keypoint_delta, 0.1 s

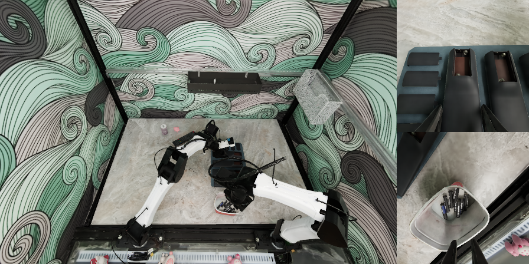R 173 772 243, 3 100 1, 64 -1 -77, 19. L 184 869 564, 75 66 -2, -3 1 -100, 45. Camera 901, 1 77 64, 100 -2 0

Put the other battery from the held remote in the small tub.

R500500500503500496497500503 L499505500498503503496505494
